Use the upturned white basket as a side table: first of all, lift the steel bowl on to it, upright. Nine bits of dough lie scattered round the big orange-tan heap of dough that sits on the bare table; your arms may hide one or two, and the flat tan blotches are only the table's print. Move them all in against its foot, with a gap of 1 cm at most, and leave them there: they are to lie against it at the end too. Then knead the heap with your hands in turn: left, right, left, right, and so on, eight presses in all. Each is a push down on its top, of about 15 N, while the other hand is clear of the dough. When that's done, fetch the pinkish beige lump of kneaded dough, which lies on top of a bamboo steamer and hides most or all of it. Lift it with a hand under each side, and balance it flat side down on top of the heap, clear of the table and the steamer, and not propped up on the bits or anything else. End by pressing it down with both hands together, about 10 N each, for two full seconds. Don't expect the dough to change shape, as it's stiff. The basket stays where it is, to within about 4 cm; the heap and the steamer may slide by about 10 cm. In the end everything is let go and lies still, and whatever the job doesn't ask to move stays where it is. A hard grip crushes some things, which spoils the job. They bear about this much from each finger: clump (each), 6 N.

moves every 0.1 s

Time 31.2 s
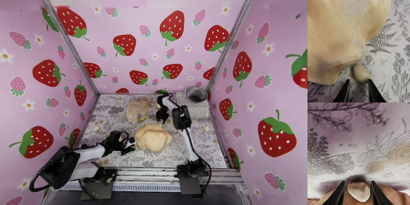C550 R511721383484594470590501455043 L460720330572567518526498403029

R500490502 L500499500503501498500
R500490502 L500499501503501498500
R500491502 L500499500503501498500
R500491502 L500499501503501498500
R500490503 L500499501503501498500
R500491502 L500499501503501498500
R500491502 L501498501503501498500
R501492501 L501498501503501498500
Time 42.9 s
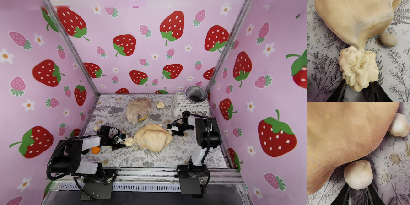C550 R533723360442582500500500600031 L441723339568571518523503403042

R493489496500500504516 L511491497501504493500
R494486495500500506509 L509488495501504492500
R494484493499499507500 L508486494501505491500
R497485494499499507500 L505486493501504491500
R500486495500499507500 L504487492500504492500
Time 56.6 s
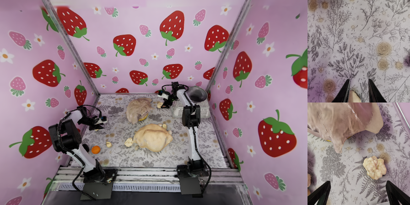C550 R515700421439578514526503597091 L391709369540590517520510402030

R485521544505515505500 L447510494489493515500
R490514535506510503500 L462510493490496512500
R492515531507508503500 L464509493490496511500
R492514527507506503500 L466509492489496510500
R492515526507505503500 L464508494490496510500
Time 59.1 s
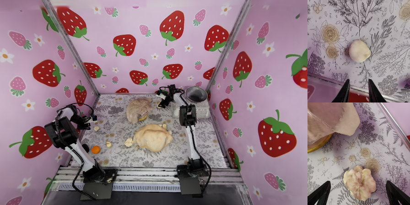C550 R511712433439575526538500592091 L364711367516598507532501405030

hold
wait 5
L498505504501496506491
L496510507502491512491
L498525503499490513500
L501532500496490511505
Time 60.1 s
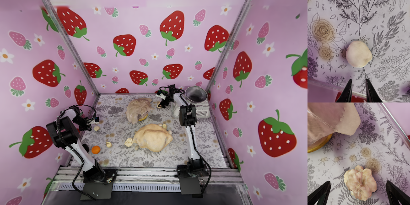C550 R511712433439575525538500592091 L365717366510599504537500407023

L498521502498492509506
L497516503499494508500
L499517501498497506500
L509517502498498503500
L516515505499499500500
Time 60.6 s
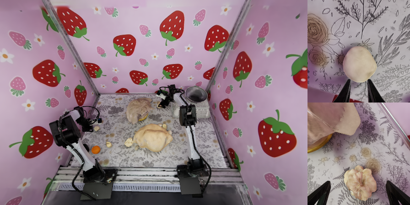C550 R511712433439575525538500592091 L366722367504600502540500408027

R500501501 L522508510500502498500
R500501502500501499500 L525503513501506496500
R502507502498502497500 L530502514502510494500
R504512502497503496500 L534501517503513492500
R505515503497502494500 L538501516504515490500
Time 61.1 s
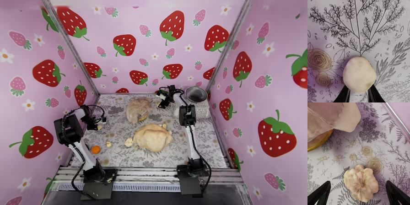C550 R512715433439576523538502592091 L375723372508600503531500405027

R505517503498502492500 L540501515503517490500
R504516503499501491500 L541500513503518489500
R503515502499501491500 L541500511502519489500
R502516499498500491500 L542500509502520489500
R502519496497500491500 L542500506501520489500
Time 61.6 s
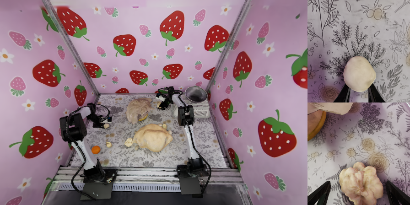C550 R512722433444581520539504592091 L388723376518598502509501400027

R500500501502501494500 L542501503500520490500
R498480507507502496500 L541502501500519490500
R495477504508500497500 L540497501502517493500
R492477499508498498500 L539491502505514496500
R491477493507496499500 L540491499504511497500
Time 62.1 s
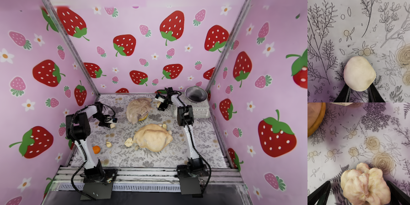C550 R511723431446582520538503592091 L402723377524597498487501401027

R491477490506495500500 L541492496503509498500
R492477489506493500500 L540492494503508498500
R491477487506492500500 L539492493504508498500
R490477484506490501500 L538492491503506497500
R489477482505489501500 L538492490503505497500
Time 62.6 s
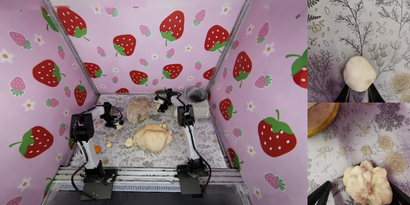C550 R510723426446582517532502595091 L416723374524597495473501404027

R489478479504488501500 L539492488503505496500
R489479477503488501500 L540492486502505495500
R491479473502488501500 L540491484502507492500
R491480471502488502500 L539491484501508490500
R492480472502488502500 L538492483500507489500
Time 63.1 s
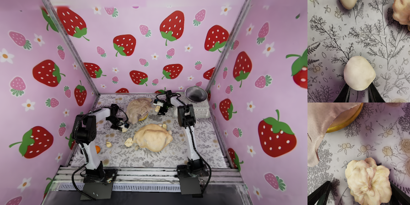C550 R508723418444582510520502598091 L430723369527596491464502407027

R492480473502487502500 L538492482499505489500
R493481475503487502500 L538492480499505489500
R494481474502487502500 L538491479499505489500
R495481473502488502500 L536491480499504489500
R495481473502488501500 L534491481499503489500
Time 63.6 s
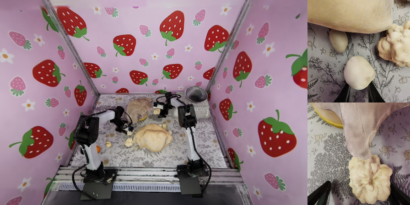C550 R507723410442582503507502600091 L442723361534593485456502410027

R495481473502488501500 L530492483499502490500
R495481475502489502500 L526492484499501491500
R496481479502490502500 L522492486499501493500
R498480483502491502500 L520492488499500493500
R500489488500494502500 L516492491500500494500
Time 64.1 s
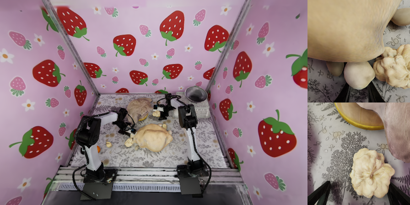C550 R507723404442581497496501600091 L448723357538591482453502412027

R501497491498496502500 L512492492500499495500
R500494496497497503500 L509489495500500495516
R499491499497498503500 L508486497501501495516
R498481502500498505500 L507488495499501495509
R499475503502499505500 L506490494497501495500
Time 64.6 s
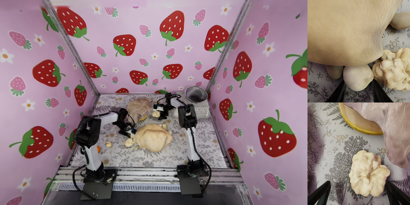C550 R506721404440580495493501600091 L449723356539590481453501412042

R500472502502499505500 L506491494497501495500
R500469504503500505500 L505492494496501495500
R499470504504499504500 L505493494497501495500
R499478501503500503500 L502492496497501495500
R500483500 L499491498497500496500
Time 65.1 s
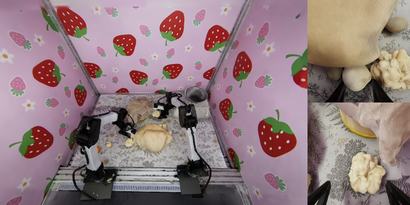C550 R506719405437578495493501600091 L449722355540589479452501412042

R500486500502500502500 L497490500497499496500
R500489499501500502500 L496490500497499496500
R501491499 L496491500497500496500
R501492499500501502500 L498492499497500496500
R502493499 L501495500499500497500
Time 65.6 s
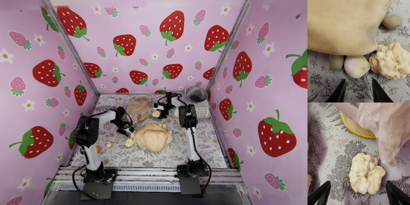C550 R506718405436577495493501600091 L446719357541588478453500412042

R502494500501501500500 L503498500
R502494499 L503499500
R502494499 L503499500
R502494498 L503499500
R502494498 L503499499
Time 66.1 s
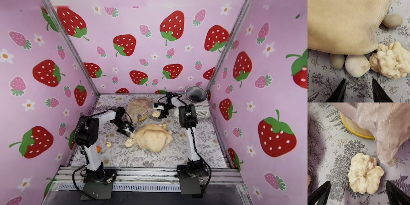C550 R506718405436577495493501600091 L446719357542588478453501412042

R502494498 L503499499
R502493499 L503499499
R502492501 L502499499
R501492501 L502499499
R501494501
